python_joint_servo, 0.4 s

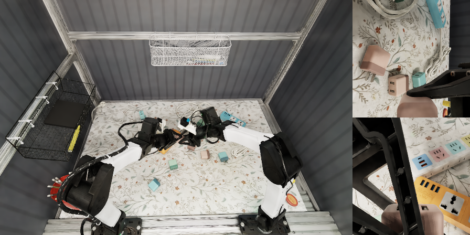R joints 29 108 74 -15 -44 -33, 350 24 145, 6 84 -54, 99 -14 -10, 40. L joints -24 91 51 3 33 -55, 348 48 151, 39 -77 -51, 2 -55 84, 46. Camera -114 66 874, 64 -2 -77, -3 -100 0
right.servo_j([0.503, 1.892, 1.297, -0.258, -0.765, -0.572])
right.gripper.move(0.040)
left.servo_j([-0.421, 1.587, 0.893, 0.056, 0.572, -0.954])
left.gripper.move(0.046)

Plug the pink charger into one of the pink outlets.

right.gripper.move(0.000)
left.servo_j([-0.422, 1.589, 0.897, 0.060, 0.565, -0.956])
left.gripper.move(0.042)
